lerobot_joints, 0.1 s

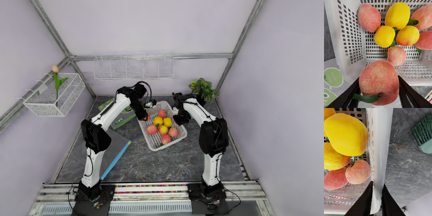R joints 17 116 101 -75 0 -8, 370 -192 100, -1 0 -100, 41 -91 0, 19. L joints -29 130 132 -80 6 37, 413 58 150, 11 -21 -97, -91 -41 -1, 65. Camera -52 -61 791, 64 -1 -77, -2 -100 0
{"right_j1.pos": 16.8, "right_j2.pos": 116.4, "right_j3.pos": 100.9, "right_j4.pos": -75.0, "right_j5.pos": 0.5, "right_j6.pos": -8.2, "right_grip.pos": 21, "left_j1.pos": -28.9, "left_j2.pos": 129.7, "left_j3.pos": 131.8, "left_j4.pos": -80.2, "left_j5.pos": 6.4, "left_j6.pos": 36.8, "left_grip.pos": 72}

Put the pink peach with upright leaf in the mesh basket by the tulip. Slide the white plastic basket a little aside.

{"right_j1.pos": 15.4, "right_j2.pos": 114.9, "right_j3.pos": 100.1, "right_j4.pos": -76.1, "right_j5.pos": 0.8, "right_j6.pos": -9.3, "right_grip.pos": 16, "left_j1.pos": -26.1, "left_j2.pos": 113.7, "left_j3.pos": 121.4, "left_j4.pos": -75.7, "left_j5.pos": 1.5, "left_j6.pos": 28.1, "left_grip.pos": 67}
